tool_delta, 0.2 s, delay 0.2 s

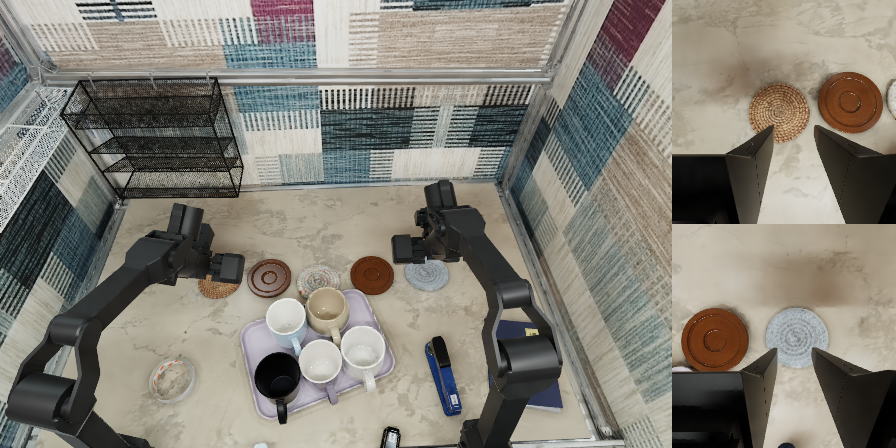R 201 773 527, 0 93 38, 100 -1 3, 31. L -296 769 495, 6 88 47, 99 0 -13, 36. Camera 883, -1 78 63, 100 2 0

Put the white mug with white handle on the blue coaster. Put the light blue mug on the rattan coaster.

R411437450505495487501 L454593455499486504499
